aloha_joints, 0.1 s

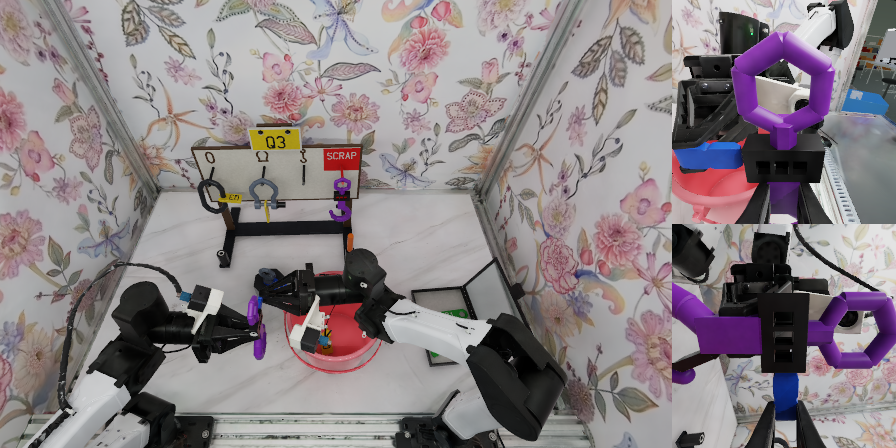R joints 45 84 44 44 -52 -81, 185 69 294, -13 99 5, 10 -4 99, 15. L joints -20 38 24 8 71 0, 126 90 275, -1 -100 -4, -99 1 10, 20. Camera -130 -55 880, 64 0 -77, 0 -100 1
[-0.347, 0.666, 0.423, 0.131, 1.243, -0.008, 0.21, 0.789, 1.461, 0.775, 0.769, -0.908, -1.414, 0.16]

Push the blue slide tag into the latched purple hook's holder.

[-0.347, 0.666, 0.423, 0.131, 1.243, -0.008, 0.00, 0.789, 1.460, 0.773, 0.764, -0.905, -1.418, 0.00]
